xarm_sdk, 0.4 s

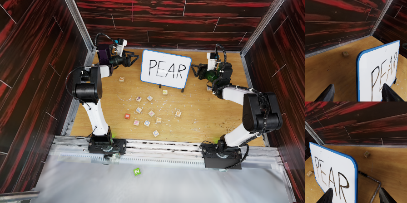R 435 -170 188, 79 56 -25, 45 -81 -37, 64. L 498 195 187, 55 -82 -17, -73 -57 37, 61. Camera -173 49 889, 46 3 -89, 5 -100 0
right.set_servo_cartesian([435.3, -169.9, 187.6, -124.5, -63.6, -23.3])
right.set_gripper_position(573)
left.set_servo_cartesian([498.2, 194.6, 187.2, 115.3, -66.1, 10.5])
left.set_gripper_position(553)

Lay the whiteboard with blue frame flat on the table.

right.set_servo_cartesian([454.4, -142.8, 182.3, -124.1, -62.4, -23.5])
right.set_gripper_position(533)
left.set_servo_cartesian([508.5, 160.7, 180.3, 114.6, -65.0, 11.1])
left.set_gripper_position(512)
